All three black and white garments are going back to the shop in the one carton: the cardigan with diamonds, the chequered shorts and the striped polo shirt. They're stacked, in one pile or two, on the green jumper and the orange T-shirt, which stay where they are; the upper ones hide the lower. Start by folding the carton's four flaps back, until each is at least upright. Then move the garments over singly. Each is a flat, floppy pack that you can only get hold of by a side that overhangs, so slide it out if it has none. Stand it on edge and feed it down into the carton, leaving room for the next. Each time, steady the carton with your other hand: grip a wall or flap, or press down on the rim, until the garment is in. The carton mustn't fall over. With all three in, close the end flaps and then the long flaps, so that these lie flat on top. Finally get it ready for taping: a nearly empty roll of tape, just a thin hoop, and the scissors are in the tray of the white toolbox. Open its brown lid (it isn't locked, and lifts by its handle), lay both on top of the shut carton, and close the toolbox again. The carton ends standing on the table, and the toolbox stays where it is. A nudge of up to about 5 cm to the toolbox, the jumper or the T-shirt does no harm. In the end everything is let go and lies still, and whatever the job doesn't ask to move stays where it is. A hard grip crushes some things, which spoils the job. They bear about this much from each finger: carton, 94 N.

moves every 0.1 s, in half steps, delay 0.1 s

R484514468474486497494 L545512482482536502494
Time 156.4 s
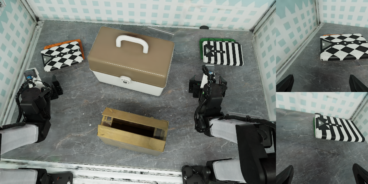C567 R575683344520536591597481486091 L408679338471538588595507529091

R468530437451472491494 L590526461464572501494
R456498420449462491489 L614494444463594503488
R449474415451456491492 L621466437469604502491
R441456413451452491487 L622452431473606503487
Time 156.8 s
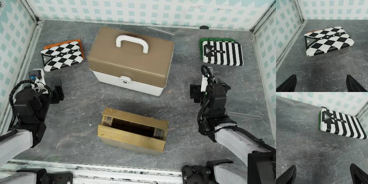C567 R572679335510549587597476502079 L418674332500547588599509495077

R437446411451450491491 L624442434477608503491
R437442399447448489485 L623442427477610503486
R436440387443446488489 L622442419475610503491
R431428380443444488482 L614444404475610503487
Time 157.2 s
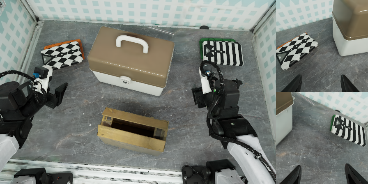C567 R563662326493561579592475528061 L432661326540553575584510448060

R424418375445442489488 L607446391477610503491
R408424371445440489481 L593458375477608503486
R396434369445438487486 L585466364476606501491
R382460369443436486480 L575468363478600499487
